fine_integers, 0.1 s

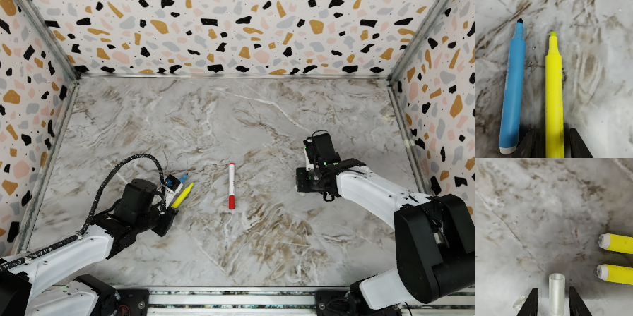R 327 -216 26, 37 3 -93, 4 -100 -2, 29. L 243 175 16, 47 -32 -82, -56 -83 0, 30. Camera -27 -9 819, 47 0 -88, 0 -100 0
32699,-21627,2614,-30619,-602,-5830,2894,24313,17477,1570,27207,-8267,8525,3049

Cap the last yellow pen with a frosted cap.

32149,-21936,1755,-30696,-704,-5484,2850,24407,17370,1693,27172,-8228,8562,3196
